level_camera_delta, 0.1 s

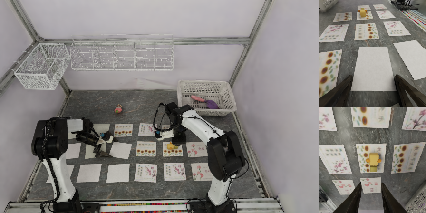R 97 792 410, 1 100 0, -1 0 100, 40. L -254 869 406, 83 55 -13, -15 -2 -99, 91. Camera 883, 1 78 63, 100 -1 0

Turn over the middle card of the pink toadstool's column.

R500500500500500500501 L500502500500500500501
